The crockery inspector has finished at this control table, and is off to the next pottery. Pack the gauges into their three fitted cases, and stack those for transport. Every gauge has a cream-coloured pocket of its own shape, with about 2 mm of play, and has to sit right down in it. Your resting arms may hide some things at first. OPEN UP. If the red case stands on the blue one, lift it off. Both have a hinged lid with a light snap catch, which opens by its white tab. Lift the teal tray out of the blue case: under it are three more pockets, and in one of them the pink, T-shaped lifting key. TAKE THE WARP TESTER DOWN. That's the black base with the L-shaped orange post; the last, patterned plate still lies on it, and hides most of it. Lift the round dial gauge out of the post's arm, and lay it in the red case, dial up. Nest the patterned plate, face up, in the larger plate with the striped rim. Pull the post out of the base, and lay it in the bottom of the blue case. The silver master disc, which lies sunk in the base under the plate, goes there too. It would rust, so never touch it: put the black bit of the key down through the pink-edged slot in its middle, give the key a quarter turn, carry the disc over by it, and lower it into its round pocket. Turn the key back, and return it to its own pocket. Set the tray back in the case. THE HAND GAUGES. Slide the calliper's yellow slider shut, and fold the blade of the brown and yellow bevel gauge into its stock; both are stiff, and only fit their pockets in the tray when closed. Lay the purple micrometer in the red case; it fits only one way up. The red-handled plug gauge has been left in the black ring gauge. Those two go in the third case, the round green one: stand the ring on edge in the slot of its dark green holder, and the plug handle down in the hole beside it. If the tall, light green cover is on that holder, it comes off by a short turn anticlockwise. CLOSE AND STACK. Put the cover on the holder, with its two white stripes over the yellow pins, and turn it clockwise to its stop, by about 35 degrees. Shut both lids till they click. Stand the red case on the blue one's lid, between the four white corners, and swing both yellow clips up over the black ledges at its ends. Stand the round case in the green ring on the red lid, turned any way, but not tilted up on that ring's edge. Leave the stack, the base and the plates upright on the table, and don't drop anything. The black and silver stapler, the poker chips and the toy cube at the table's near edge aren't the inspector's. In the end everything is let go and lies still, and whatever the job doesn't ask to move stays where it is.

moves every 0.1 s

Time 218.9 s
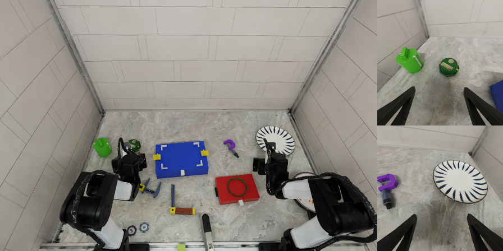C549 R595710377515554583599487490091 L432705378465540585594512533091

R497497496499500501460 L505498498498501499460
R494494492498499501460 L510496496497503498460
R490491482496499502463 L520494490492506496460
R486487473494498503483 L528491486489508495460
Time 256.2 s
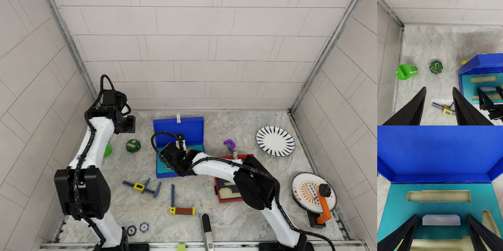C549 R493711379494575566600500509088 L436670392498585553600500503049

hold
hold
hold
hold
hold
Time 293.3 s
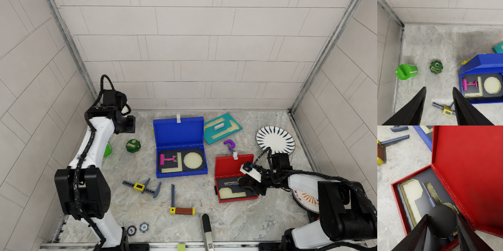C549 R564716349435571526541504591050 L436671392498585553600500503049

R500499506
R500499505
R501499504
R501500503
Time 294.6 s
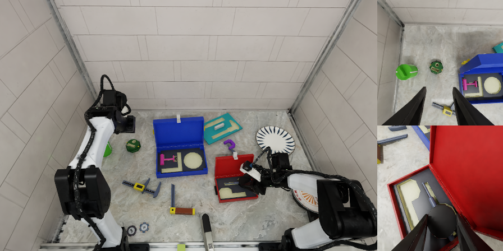C549 R565716350436571528541502591050 L436671392498585553600500503049

R499496504
R499496504
R499496504
R499497503
R499498501
hold
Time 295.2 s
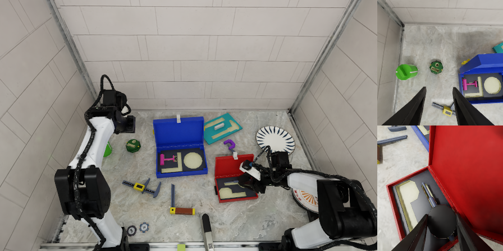C549 R564716351436571528540501591050 L436671392498585553600500503049

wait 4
R500500500
R500501500
R500504500
R500506500
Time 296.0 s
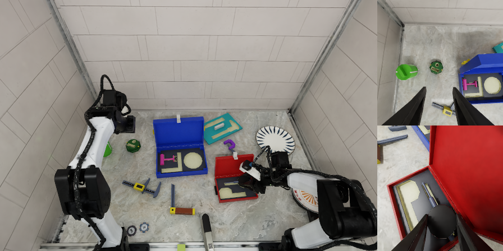C549 R564716351436572527540501591050 L436671392498585553600500503049

R500506500
R500505500
R500503500
R500503499
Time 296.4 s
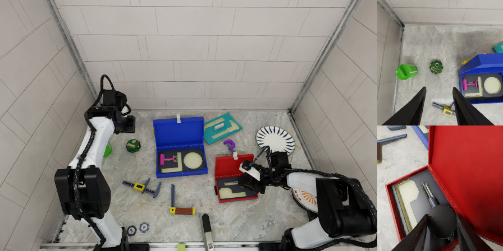C549 R564716352436572527540501591050 L436671392498585553600500503049

R500503499
R500503499
R500503498
R500504497
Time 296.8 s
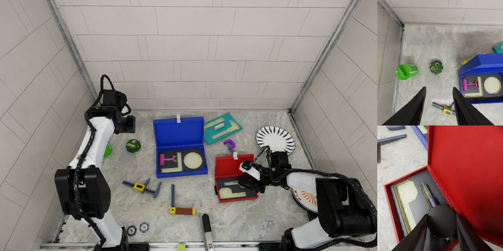C549 R564716352436571528540500591050 L436671392498585553600500503049

R500503496
R500503496
R500503496
R500499495 L514499492498503494511
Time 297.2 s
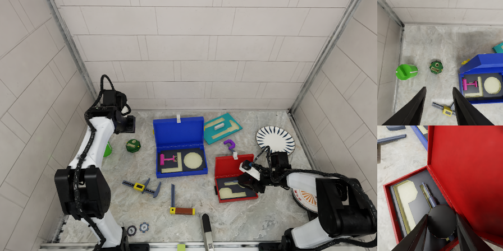C549 R564716352436571529540500591050 L436671392498585553600500503052

R501494494497500500500 L527498485496505488511
R501492493497500500500 L531497482495505486507
R501487494497500500500 L537493476494506482500
R501482498 L544489472493507480500
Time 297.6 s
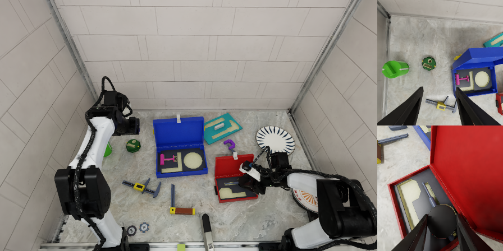C549 R564716350436572526540503591050 L442672388510587548599489500060

R500480502 L542486472494506481500
R500476505 L544484470493507480500
R501476505 L545483469492506479500
R501477504 L542483471492506480500
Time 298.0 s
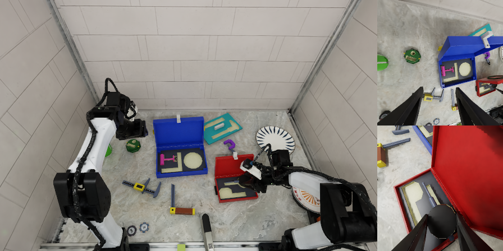C549 R564712350436572526540503591050 L453670381527587540596472496060

R496474504508498501500 L544481471492506480500
R492472502515496502500 L546479470491506479500
R491472502517495502500 L542478472492506481500
R489472498519493503500 L544478470490506480500
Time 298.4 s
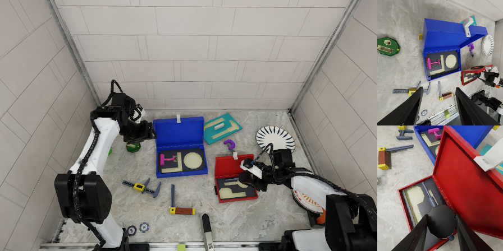C549 R563706351435569532538493592050 L464668375543585530590456495060

R487472496520492504500 L545477469489506480500
R487473495519492504500 L541479470489506482500
R484469494521491505500 L542479469487506481500
R483466494522490506500 L543479468485506481500
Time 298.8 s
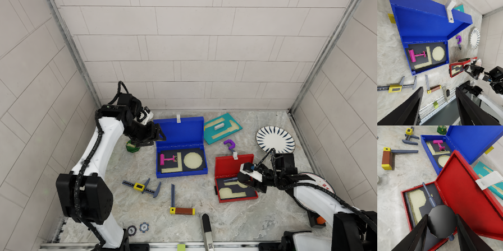C549 R560701349432562539532477592050 L475665368557580520582443496060

R485469494519491506500 L538481471486505483500
R484466494521490506500 L541482471484505483500
R483465492523490505500 L542484470482505482500
R485469492520491505500 L536487474484505484500
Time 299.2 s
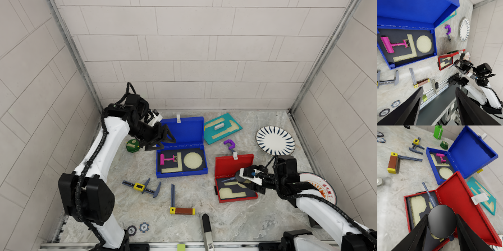C549 R556694346427553543525462589050 L485660361567573508574432499060

R484467492521491505500 L538487473482505484500
R484466493522490505500 L540487472479506484500
R486470493520491505500 L535488475481505486500
R486467492522491505500 L537486474480506486500
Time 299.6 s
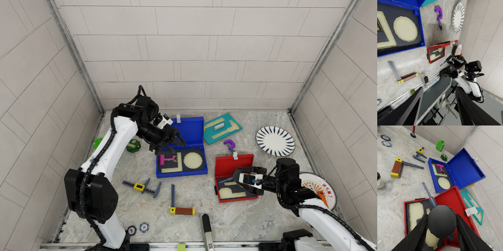C549 R552688343423544546519448583050 L495659355575566495566425506060

R486466491523491505500 L538485472478505486500
R487469492520492504500 L534486475480505487500
R487466492522491505500 L536485473478505487500
R486465492523491505500 L537484473476505487500
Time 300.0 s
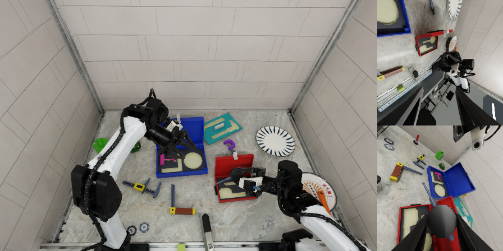C549 R548682341418534546515435574050 L505656350580557482559421514060

R488469492520492504500 L532485476479505489500
R487465491522492504500 L534484475478506489500
R486463490525491505500 L536482474476506488500
R489468491521493504500 L529484478479505490500
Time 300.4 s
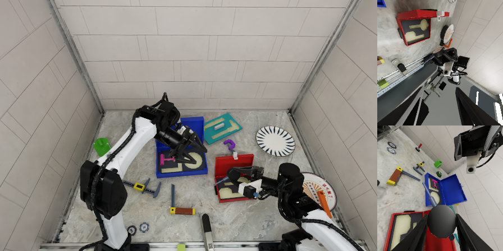C549 R544676338414525544510423563050 L515654343583547469555420525060

R489466491523493505500 L530487477481506491500
R488462490525492505500 L529488479482506493500
R485459486529490505500 L523490483486505494500
R485457485530490506500 L516491488489504495500
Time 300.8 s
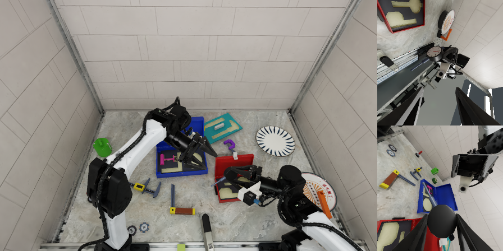C549 R540669335410515540507413548050 L522653338582540459553421531060

R490464489524493505500 L507491494492502495500
R492466490522494505500 L504491496493501496500
R492468491521494505500 L503492496494501496500
R492468490520494505500 L503493496494501496500
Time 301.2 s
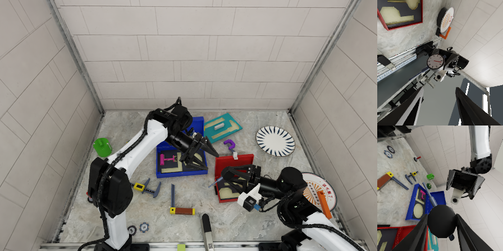C549 R536663332407506535506406534050 L523652337583537458552421532060

R493471492518495505500 L502494496495501497500
R495474493515496504500 L501496497496501498500
R495475494514497504500 L501498498
R495476494513497504500 L500499498
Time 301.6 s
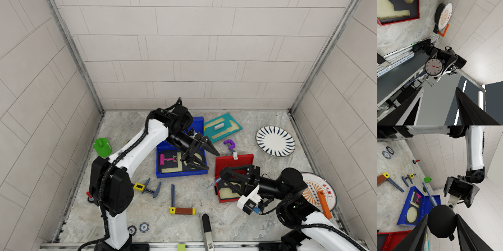C549 R534660330405502531506403525050 L524651337583534456550421535060

R495476494512497504500
R495475495512497504500
R496475496511497504500
R498476497510498504500
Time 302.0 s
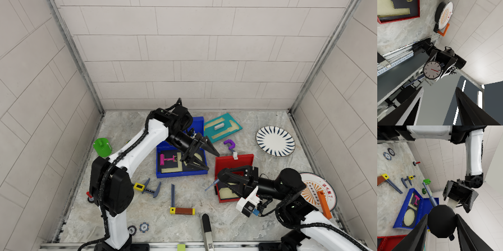C549 R533660329404501528505402521050 L523651337583533456550422536060

R499476498509499504500
R500475499509500504500
R500476499508500504500
R500476500508500504500
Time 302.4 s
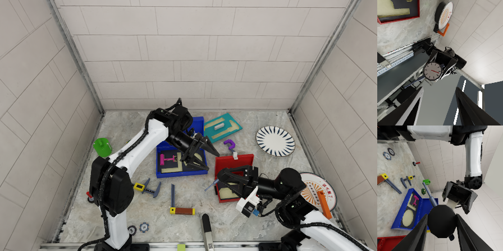C549 R532659329404500528505402519050 L523651337583533456550421536060

R501478499507500504500
R501484499505500503500
R501492499503500502500
R500497500
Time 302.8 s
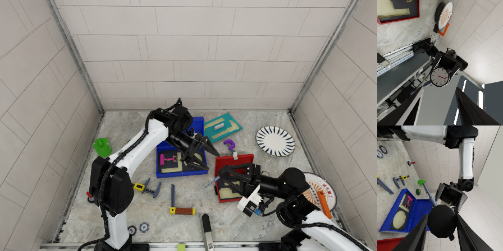C549 R532654328404495527509401513050 L523651337583533456550421535060

hold
hold
R500502501
R500502501
R500502501
R500502501
hold
R500502501
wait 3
L504501500501499501518
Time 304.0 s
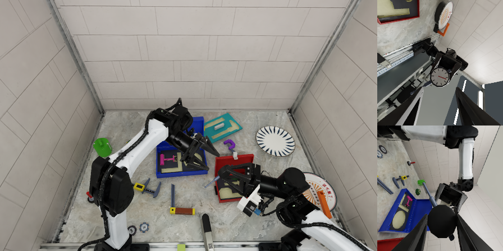C549 R532654329404495527509401513050 L524651337583533456550421535064

L508501501502498501518
L511502499502497501510
L510503497501497501500
L508502495501497501500
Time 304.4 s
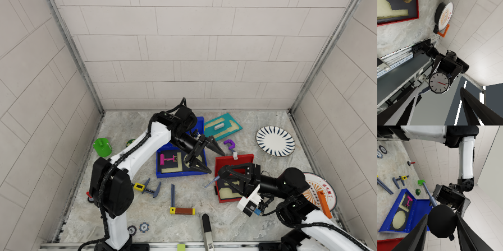C549 R532654329404495527509401513050 L527653336583534456551421535078

L507499495502497501500
L507499494503497500500
L507500494502497501500
L506500494502497501500
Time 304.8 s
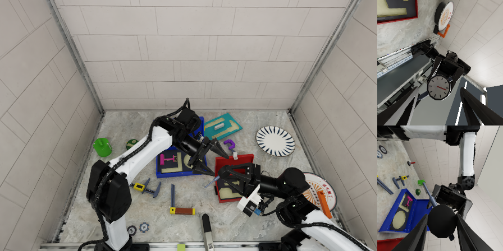C549 R532654329404495527509401513050 L530653334583535457551421535078

L506500496502496500500
L504500497502497500500
L503499496502497500500
L503498495502498500500
